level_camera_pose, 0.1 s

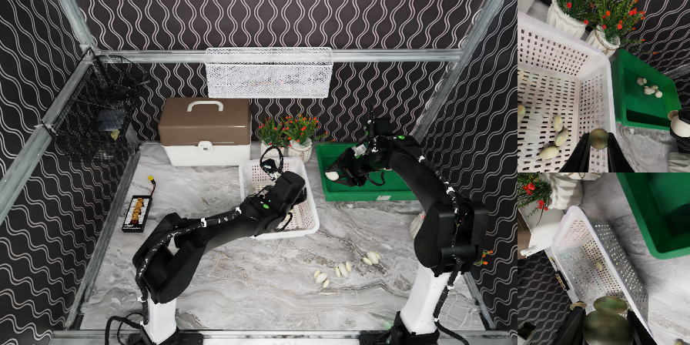R 224 702 563, -59 76 27, 63 65 -43, 39. L 96 725 532, 30 52 79, 82 -57 6, 17. Camera 884, 0 78 63, 100 0 0
R556676391441576527563565457039 L524681383530552579582443506017

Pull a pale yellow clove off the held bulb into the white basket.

R567681401465581546583550475032 L522695386525567570596473491010
